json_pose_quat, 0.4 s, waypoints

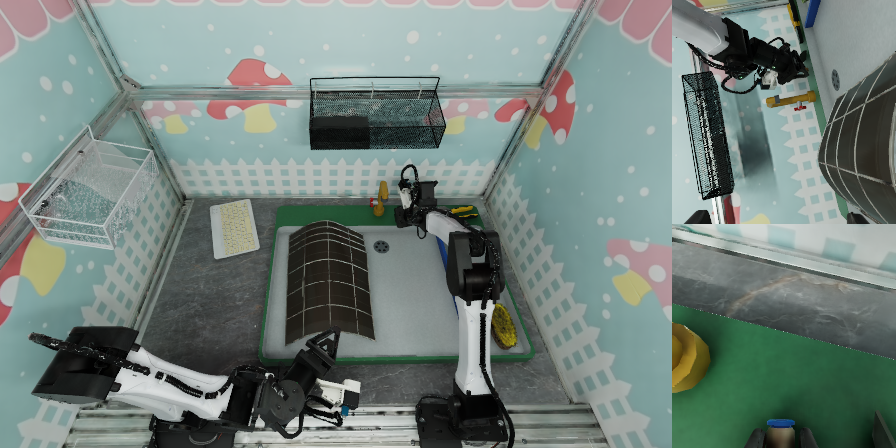R 602 -225 60, 66 20 -72, 29 -96 1, 18. L 123 0 192, 83 -54 -14, -2 23 -97, 64. Camera -126 -7 878, 64 0 -77, 2 -100 2
{"right": {"position": [0.602, -0.225, 0.060], "rotation": [0.053, -0.918, -0.139, -0.369], "gripper": 0.018}, "left": {"position": [0.123, 0.000, 0.192], "rotation": [0.365, -0.297, 0.695, -0.543], "gripper": 0.064}}

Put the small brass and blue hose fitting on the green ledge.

{"right": {"position": [0.605, -0.226, 0.054], "rotation": [0.059, -0.913, -0.146, -0.376], "gripper": 0.010}, "left": {"position": [0.121, 0.001, 0.186], "rotation": [0.361, -0.295, 0.698, -0.543]}}
